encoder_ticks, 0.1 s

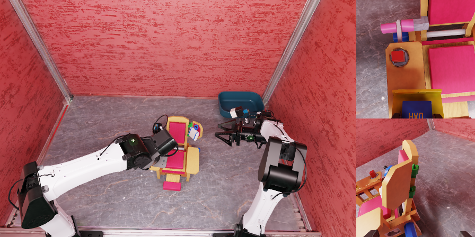R joints -16 112 80 -55 -79 -67, 393 -242 172, 28 94 -20, 88 -33 -34, 65. L joints -57 96 86 -57 -22 -44, 263 14 179, 51 -9 -85, -16 -99 1, 25. Camera -117 -55 872, 63 -1 -78, 1 -100 2
1869,3325,2957,1423,1146,1290,65,1401,3144,3029,1395,1794,1551,25

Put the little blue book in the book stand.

1869,3325,2957,1423,1146,1290,66,1403,3141,3030,1408,1786,1556,14
